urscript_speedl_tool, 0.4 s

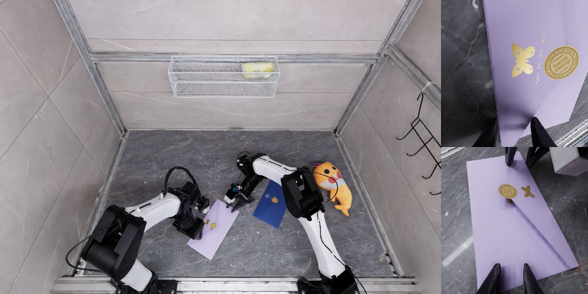R 52 890 411, -57 63 -53, -67 1 74, 25. L -88 886 299, 26 95 -16, 81 -31 -49, 34. Camera 905, 1 77 64, 100 -1 0

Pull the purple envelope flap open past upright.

speedl(in_tool([0.000, 0.000, 0.000, 0.00, 0.00, 0.00]), a=5) # right
rq_move(185) # right
speedl(in_tool([-0.002, 0.001, 0.000, 0.00, 0.00, 0.00]), a=5) # left
rq_move(123) # left
